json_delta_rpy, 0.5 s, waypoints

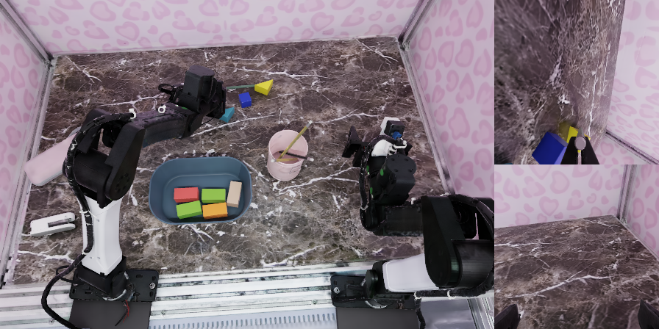R 369 -310 110, 98 -4 -21, -5 -100 -5, 94. L 526 77 58, 75 -32 -58, 59 -6 80, 5. Camera -47 -10 851, 40 1 -92, 3 -100 0

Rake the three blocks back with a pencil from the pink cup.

{"right": {"position": {"x": 0.1, "y": 0.0, "z": 0.2}}, "left": {"position": {"x": -0.3, "y": 10.0, "z": 100.0}, "rotation": {"roll": 8.6, "pitch": -3.2, "yaw": -10.6}, "grip": 0.00}}
